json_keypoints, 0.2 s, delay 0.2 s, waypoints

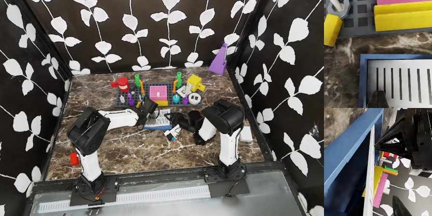R 313 -61 62, 61 75 -26, 2 31 95, 36. L 339 52 28, 52 -9 -85, -15 -99 2, 0. Camera -160 3 880, 55 -4 -84, -9 -100 -1
{"right": {"points": [240.8, -150.9, 92.7, 312.8, -69.3, 35.0, 314.1, -52.0, 88.2]}, "left": {"points": [276.9, 62.8, 130.2, 337.6, 41.6, 28.4, 340.6, 61.4, 28.1]}}

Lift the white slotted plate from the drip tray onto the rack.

{"right": {"points": [244.1, -150.3, 88.8, 317.1, -70.4, 30.0, 319.9, -53.5, 82.3]}}
